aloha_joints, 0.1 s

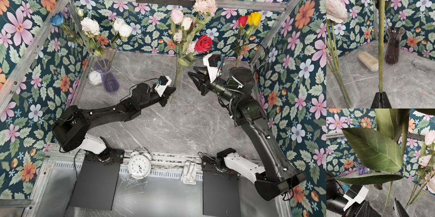R joints 27 56 68 -19 -25 -2, 259 -94 423, 61 78 -12, 79 -62 -1, 31. L joints -44 79 41 30 9 0, 293 -24 242, 58 -80 -15, -80 -59 2, 4. Camera -183 -6 946, 46 3 -89, 8 -100 1
[-0.770, 1.386, 0.716, 0.524, 0.150, -0.008, 0.04, 0.478, 0.980, 1.182, -0.325, -0.440, -0.029, 0.33]

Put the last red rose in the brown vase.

[-0.767, 1.368, 0.746, 0.598, 0.175, 0.008, 0.00, 0.478, 0.980, 1.182, -0.325, -0.440, -0.029, 0.32]
